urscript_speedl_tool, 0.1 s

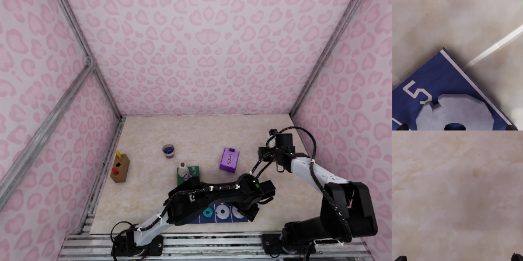R 351 775 501, 0 77 64, 100 0 1, 80. L 189 857 248, 1 100 0, 79 -1 -62, 78. Camera 884, -1 77 64, 100 1 0

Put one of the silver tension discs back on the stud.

speedl(in_tool([0.000, 0.000, 0.000, 0.00, 0.00, 0.00]), a=5) # right
rq_move(34) # right
speedl(in_tool([0.000, 0.000, 0.000, 0.00, 0.00, 0.00]), a=5) # left
rq_move(37) # left
